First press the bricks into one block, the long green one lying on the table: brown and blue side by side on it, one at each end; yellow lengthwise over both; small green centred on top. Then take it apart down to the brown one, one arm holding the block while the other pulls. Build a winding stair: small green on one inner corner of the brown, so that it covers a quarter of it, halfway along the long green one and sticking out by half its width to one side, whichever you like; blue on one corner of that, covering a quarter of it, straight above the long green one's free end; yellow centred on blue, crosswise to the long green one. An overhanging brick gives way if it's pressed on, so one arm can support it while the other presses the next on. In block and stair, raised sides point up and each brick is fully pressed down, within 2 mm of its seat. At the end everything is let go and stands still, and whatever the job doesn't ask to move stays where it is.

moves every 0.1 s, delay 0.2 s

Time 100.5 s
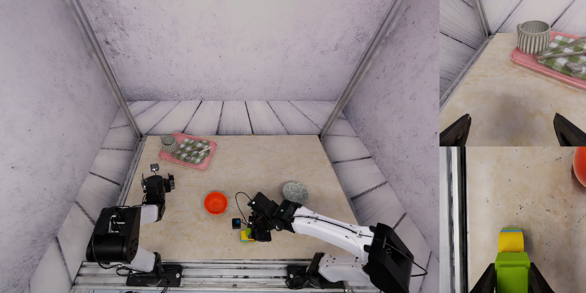C549 R527704310463593501499499600031 L423700375474543587597509525088

R499502500
R499502500
R500502500
R500503500
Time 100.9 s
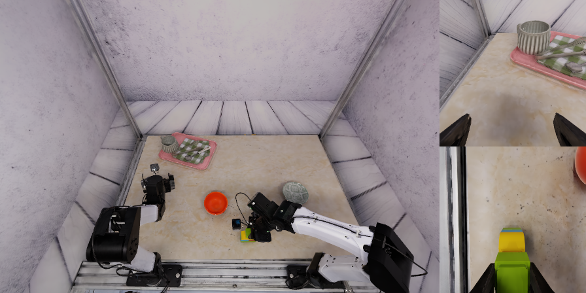C549 R527704310463593501499499600031 L423700375474543587597509525088

R501504499
R502504499499500499490
R502504499498500498490
R503504499
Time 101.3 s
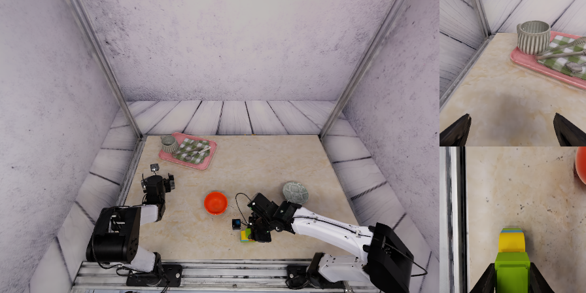C549 R527705310463593501499499600031 L423700375474543587597509525088

R504505498498500497490
R504505498498500498490
R504505498498500498490
R501502499499500499490
R499499501500500500490
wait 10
R500497500
R501494500
R500495500
R499496500
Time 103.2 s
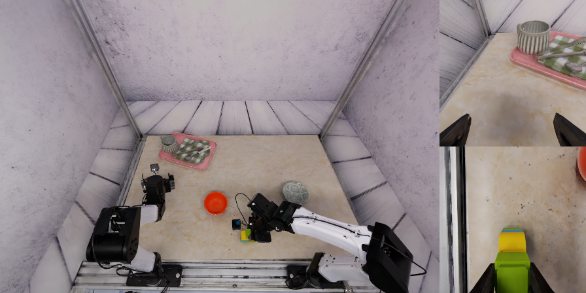C549 R527705310463593500499499600031 L423700375474543587597509525088

R499498500
hold
R500500500
hold
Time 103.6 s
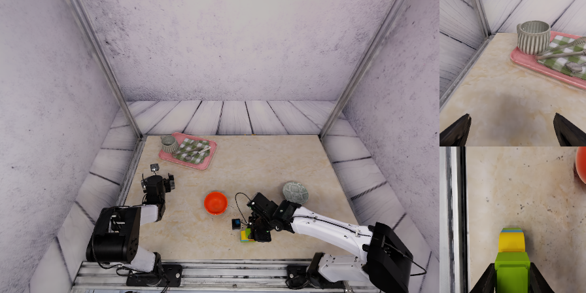C549 R527705310464593500499499600031 L423700375474543587597509525088

R500501500
hold
R500502500
R501503499
R502504499499499499490
R503505498
R503505498
R503504497499499499490
R501502498500499500490
R499499499500499501490
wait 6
R508507495498500496490
R517514490496500492490
R534525482492501483490
R550535474489501475490
